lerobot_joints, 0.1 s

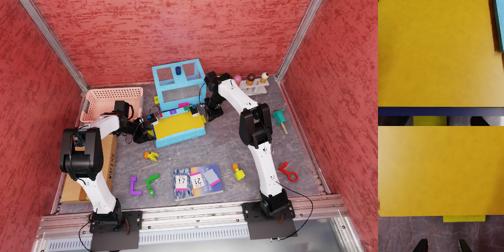R joints 19 140 128 -77 -13 -83, 439 -113 55, -5 21 -98, 98 22 -1, 26. L joints -4 111 68 -34 38 67, 374 175 44, 15 -62 -77, -97 -24 1, 50. Camera -119 4 887, 53 -1 -85, -6 -100 -2
{"right_j1.pos": 19.2, "right_j2.pos": 140.3, "right_j3.pos": 127.9, "right_j4.pos": -76.8, "right_j5.pos": -13.2, "right_j6.pos": -83.3, "right_grip.pos": 29, "left_j1.pos": -3.7, "left_j2.pos": 110.6, "left_j3.pos": 68.1, "left_j4.pos": -33.6, "left_j5.pos": 37.7, "left_j6.pos": 66.6, "left_grip.pos": 57}

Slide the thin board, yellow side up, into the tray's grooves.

{"right_j1.pos": 20.0, "right_j2.pos": 142.7, "right_j3.pos": 133.9, "right_j4.pos": -79.3, "right_j5.pos": -14.5, "right_j6.pos": -84.4, "right_grip.pos": 30, "left_j1.pos": -3.7, "left_j2.pos": 110.5, "left_j3.pos": 68.1, "left_j4.pos": -33.6, "left_j5.pos": 37.7, "left_j6.pos": 66.6, "left_grip.pos": 56}
